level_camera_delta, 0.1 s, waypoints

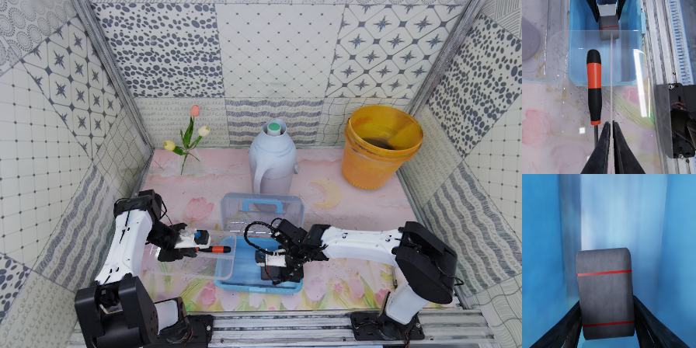R 71 848 293, -32 95 -1, 2 2 100, 54. L -199 742 304, 49 87 -2, -8 2 -100, 2. Camera 885, 0 77 63, 100 0 0

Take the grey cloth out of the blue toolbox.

R490412506503501505487 L500500500500502499498
